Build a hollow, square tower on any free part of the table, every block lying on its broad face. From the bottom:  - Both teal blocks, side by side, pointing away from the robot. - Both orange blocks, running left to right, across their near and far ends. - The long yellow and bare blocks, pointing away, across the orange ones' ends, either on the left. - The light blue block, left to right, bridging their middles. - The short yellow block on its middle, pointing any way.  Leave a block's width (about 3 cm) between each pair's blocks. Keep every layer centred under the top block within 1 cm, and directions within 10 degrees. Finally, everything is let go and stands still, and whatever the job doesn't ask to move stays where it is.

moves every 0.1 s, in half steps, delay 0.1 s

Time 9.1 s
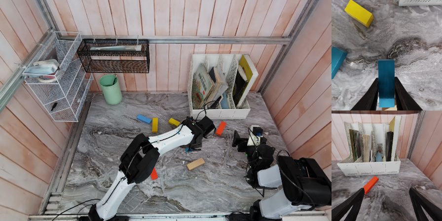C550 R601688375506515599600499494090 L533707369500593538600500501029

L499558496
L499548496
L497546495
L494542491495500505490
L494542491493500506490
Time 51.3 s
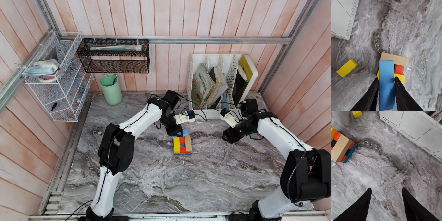C550 R581691371478592531581499559060 L523693373547588497515489402030

L522496472496530493490
L517498479494516493490
L517498485494510493490
L520498489496508491490
L520498491496506491490
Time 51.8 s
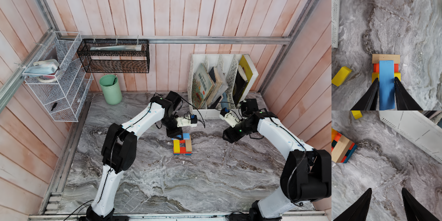C550 R581691372478592532581499559060 L524693370546588492505488401030

R501506498 L519498493496506493490
R501504498 L515500496498504494490
L510500497
hold
hold
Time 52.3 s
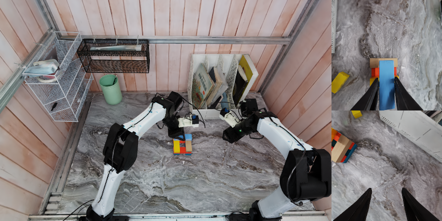C550 R581691371478592531581499559060 L526692369549586489501486401030

hold
hold
hold
hold
hold
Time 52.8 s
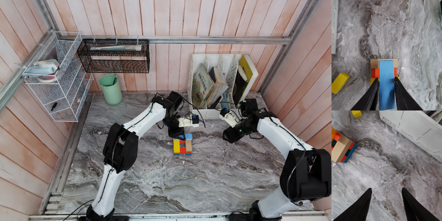C550 R581691371478592531581499559060 L526692370550586489501487401030

hold
hold
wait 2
L501512498
L505528495
L505544495
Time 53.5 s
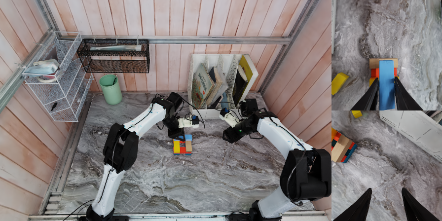C550 R581691371478592531581499559060 L526696369549586488501485401030

L506548500
L508536506
L507524511
L507512513
L506506509
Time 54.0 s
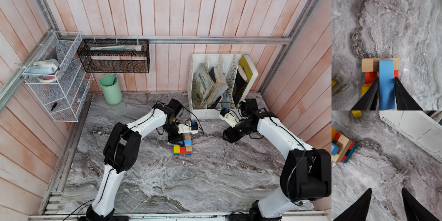C550 R581691371478592531581499559060 L526703368549586488501486401030

L503504505
L501504504
L501506502
L501506502
L499504502499498502522
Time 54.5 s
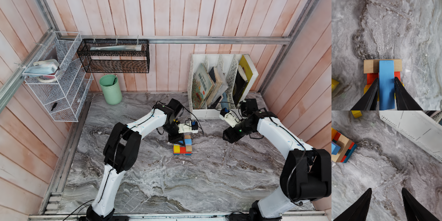C550 R581691371478592531581499559060 L527703368550586489501487401030

L497504503499498502522
L497502503499498502515
L497500503
R486504508502498501500 L497484503
R473506515503496503500 L499466502
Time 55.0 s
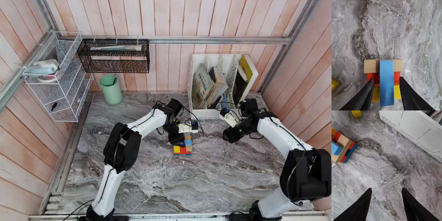C550 R581691371478593531581499559060 L527703368550586489501487401050

R435510538508490506500 L482424503
R404512558513484509500 L467388500501496502500
R372514579516480512500 L406400489504486507500
R358514589519478516500 L350418481509476512500
R351514595520478520500 L304444479513464517500
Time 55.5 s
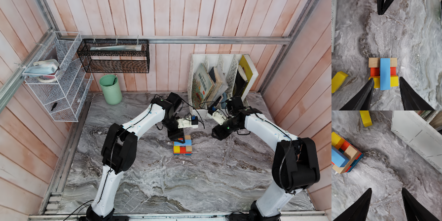C550 R566695379473591531574499567060 L522692368549586490504486401050

R347512594520478522500 L297464489519460518500
R346510592519478524500 L312492493520462520505
R344508590517476525500 L328510497520464522505
R352508584515476525500 L371514505519474518500
R361508576512478524500 L407510510518482514500
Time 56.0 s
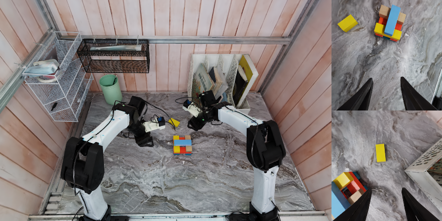C550 R534701400458584534560498580060 L481690361538592506535492407054

R396506552509482518500 L452498515517492510500
R422504533506486515500 L476490512514498507500
R455500512503492512500 L488484511513500503500
R474496505502496508500 L489482507511502501500
R483498498500496506500 L491482504509502502500
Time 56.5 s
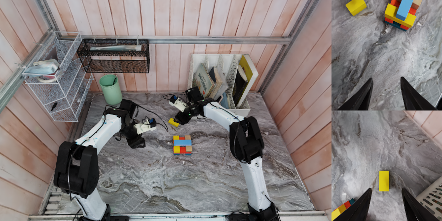C550 R521702407451580534555498584060 L476692363535593511539496408054

R484498500500496506500 L492482502509502502500
R483498498500496506500 L494484502507502502500
R485502498499498504500 L494492502
R489506497 L496500499
R491504496 L498504499
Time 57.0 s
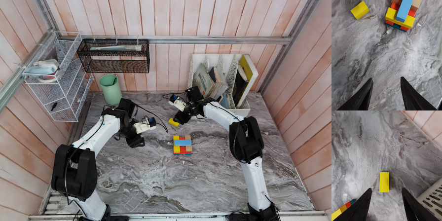C550 R520702407449579534554499584060 L476690363534593515538501407054

R494502500 L498504499
hold
hold
hold
hold
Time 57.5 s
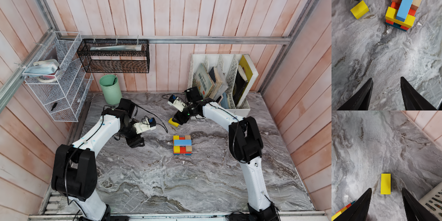C550 R519702407448579534554499584060 L476690363534593515538501407054

hold
R494512502
R486520502
R484544502
R485562504
R491562506
R501562504
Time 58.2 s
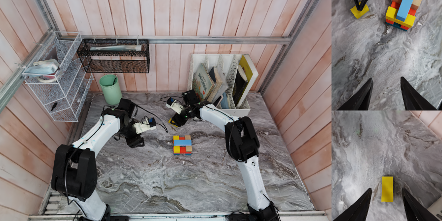C550 R516708407448579533553500585060 L475690363534593514538501408054

R503546503
R503530503
R502512506
R503506503
R504506501
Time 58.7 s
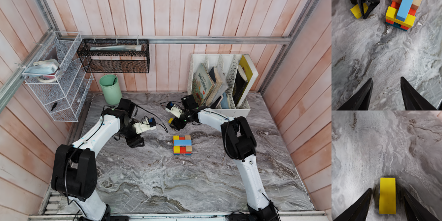C550 R516715408448578533553500585060 L475690363534593514538501408054

R506508498
R506510498
R505510497
R506506498499502498460
R506502498499502498460
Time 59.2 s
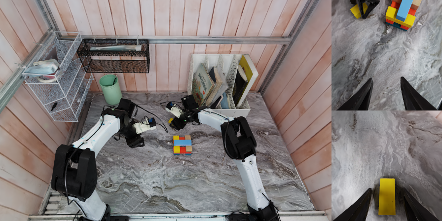C550 R516716408447578534553500585051 L475690363534593514538500408054

R504496501499502498477
R504492501499502498491
R504478501499502498491
R504464501499502498491
R504416501
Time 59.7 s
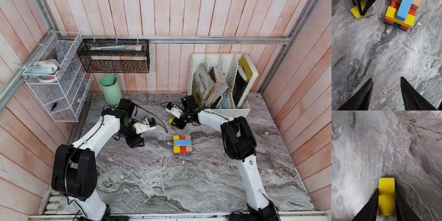C550 R516716407448578533554500584029 L475690363534593514538500408054

R504368501
R512332468
R521312430507502502490
R534338377507502502490
R539376349507500502490
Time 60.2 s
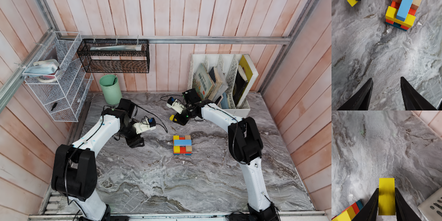C550 R519696399449580532554501584029 L475690363534593514538500408054

R542432344
R538466362507502502490
R528478408509504504490
R517474446512504505490
R503464489516504506490
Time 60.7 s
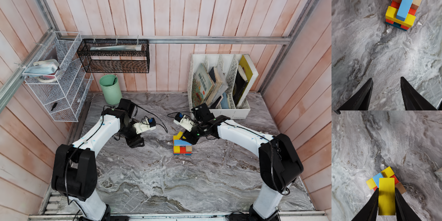C550 R527694370450582528553503585029 L475690363534593514538500408054

R501462504516504506490
R499460511514504507490
R498460509512502505490
R500458506512502505490
R500460506512502505490
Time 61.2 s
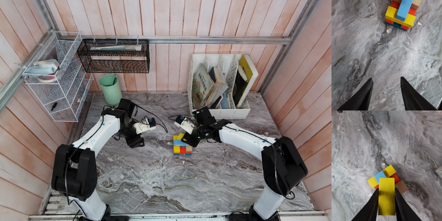C550 R527694369450581531554502584029 L475690363534593514538500408054

R499464504509502504490
R499478502505500503490
R500496500
hold
hold
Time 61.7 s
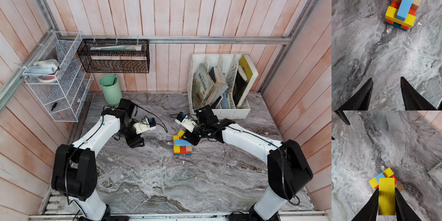C550 R527689369448578535555499584029 L475690363534593514538500408054

R496520499
R491536496
R491558496
R493578498498502499490
R496574501
R497560505
R496534507
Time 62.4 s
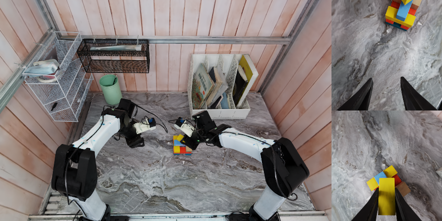C550 R526697368448579534555500584029 L475690363534593514538500408054

R494520508
R497518505
R498522501
R499524498
R501524498
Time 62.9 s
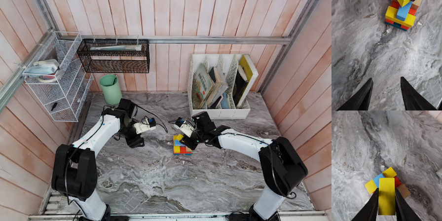C550 R525698369447577536555498583029 L475690363534593514538500408054

R503522497495500497523
R504512499498500499523
R502504501499500498516
R502500501
R502488501
